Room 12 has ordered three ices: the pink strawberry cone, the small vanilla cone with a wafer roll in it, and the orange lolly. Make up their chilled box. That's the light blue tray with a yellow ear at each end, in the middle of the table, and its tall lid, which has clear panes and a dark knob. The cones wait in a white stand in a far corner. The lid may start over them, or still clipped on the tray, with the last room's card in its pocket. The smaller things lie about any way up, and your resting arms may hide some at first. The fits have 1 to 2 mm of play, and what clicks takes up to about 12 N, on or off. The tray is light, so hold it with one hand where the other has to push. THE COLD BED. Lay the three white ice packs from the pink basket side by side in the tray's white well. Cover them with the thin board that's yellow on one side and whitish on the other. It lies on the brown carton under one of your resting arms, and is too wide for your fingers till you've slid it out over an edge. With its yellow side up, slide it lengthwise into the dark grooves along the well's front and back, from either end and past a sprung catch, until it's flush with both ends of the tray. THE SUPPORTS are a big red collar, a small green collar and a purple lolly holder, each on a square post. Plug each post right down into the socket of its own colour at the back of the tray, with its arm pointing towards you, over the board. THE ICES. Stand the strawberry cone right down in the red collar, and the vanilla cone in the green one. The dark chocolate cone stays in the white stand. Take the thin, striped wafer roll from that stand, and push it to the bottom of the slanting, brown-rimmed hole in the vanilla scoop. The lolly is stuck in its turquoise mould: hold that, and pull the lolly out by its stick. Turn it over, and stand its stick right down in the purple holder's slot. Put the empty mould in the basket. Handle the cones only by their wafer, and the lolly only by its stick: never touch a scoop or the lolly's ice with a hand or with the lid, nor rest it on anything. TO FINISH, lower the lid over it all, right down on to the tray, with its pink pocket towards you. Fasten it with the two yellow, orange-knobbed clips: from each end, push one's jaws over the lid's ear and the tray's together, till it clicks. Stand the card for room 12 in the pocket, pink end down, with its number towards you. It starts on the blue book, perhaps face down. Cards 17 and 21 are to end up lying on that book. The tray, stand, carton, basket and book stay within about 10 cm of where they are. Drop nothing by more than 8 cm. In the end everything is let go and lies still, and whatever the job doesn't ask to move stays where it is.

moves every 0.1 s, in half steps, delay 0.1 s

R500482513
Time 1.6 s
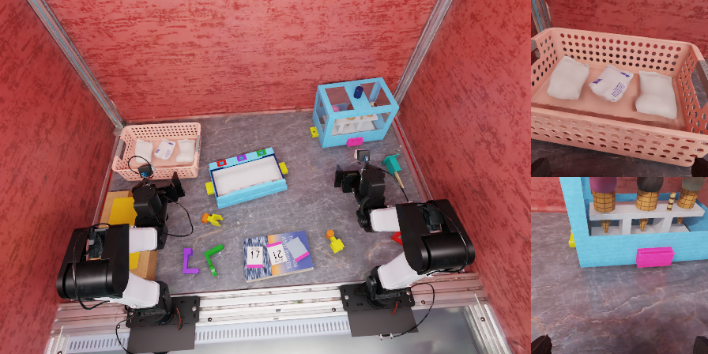C558 R566699385498535594600496503089 L407696374483528594598493520090

R501464524500498500500
R502422552502494501492
R501386575506492502492
R505368596504490501487
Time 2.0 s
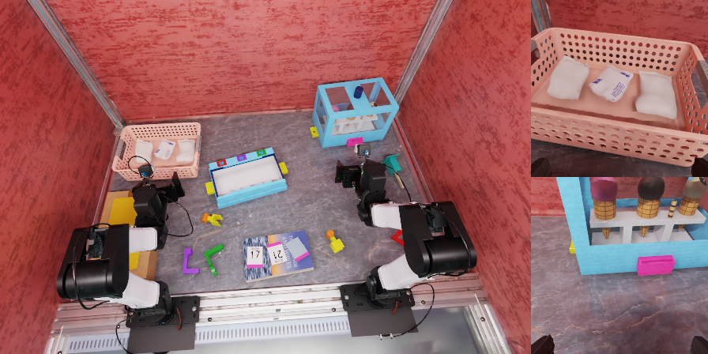C558 R566690392497534594600497504082 L407696374483528594598493520090

R505376599499486502491
R512398607494484501485
R517424613489480501489
R525466620487478500483
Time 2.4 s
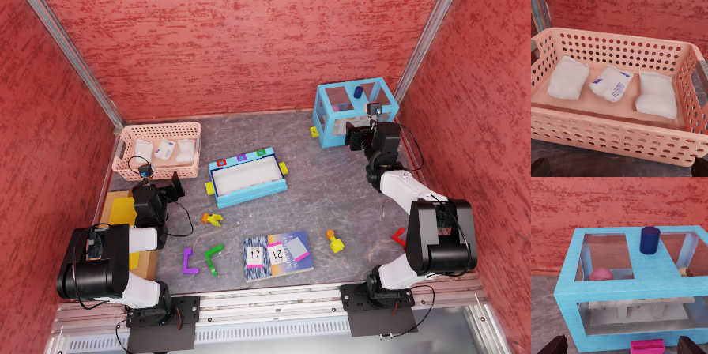C558 R569668409493526596600498508066 L407696374483528594598493520090

R532488623489476501488
R532520605492476501494
R530538588496476502500
R516540557497480500500
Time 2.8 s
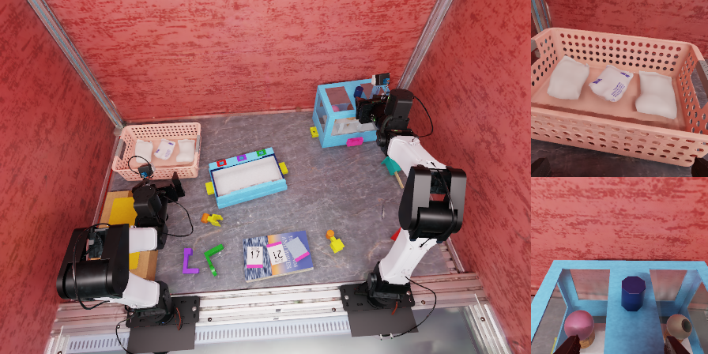C558 R576666431484530594598499517053 L407696374483528594598493520090

R509528540500484500500
R500504523504488501500
R497488513506492499500
R500482510506494499500
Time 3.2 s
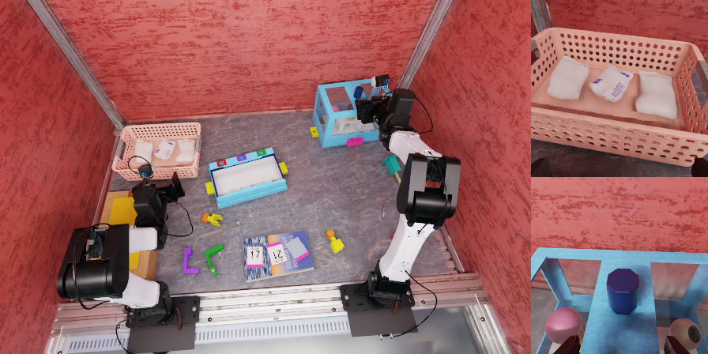C558 R577672434478532592597501523053 L407696374483528594598493520090

R501482511507496498500
R503484510507498498500
R503488510
R504490508
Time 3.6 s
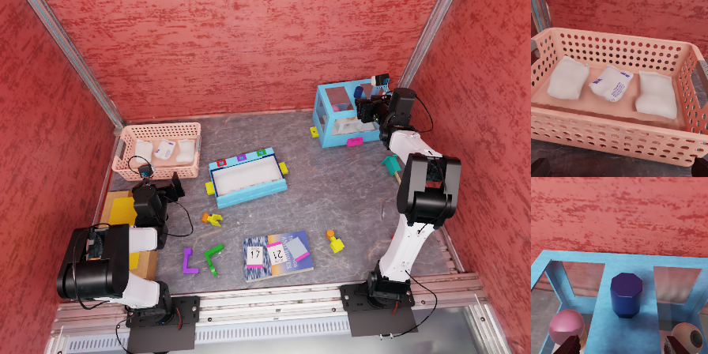C558 R577671435477531592597500524053 L407696374483528594598493520090

R502492507
R502496504
hold
hold
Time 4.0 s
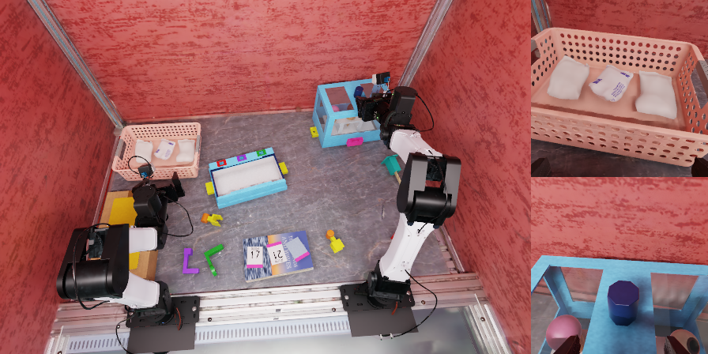C558 R577670436477529593597499524053 L407696374483528594598493520090

hold
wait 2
R492504517
R485506534
R482510545
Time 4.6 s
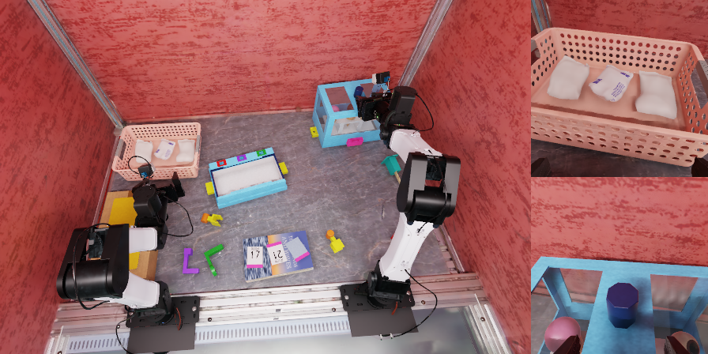C558 R578669438477528593597499524053 L407696374483528594598493520090

R483516543
R479518532
R483518525493502502500
R485518519493502502500
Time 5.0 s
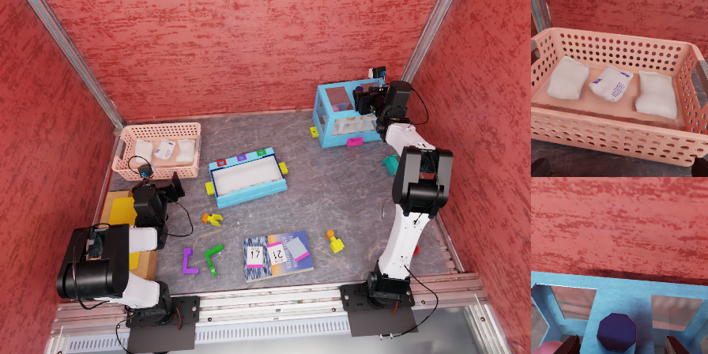C558 R576670445476527593597498525053 L407696374483528594598493520090

R489518517493502502500
R490518513493502502500
R488520511493502502500
R487520513493502502500
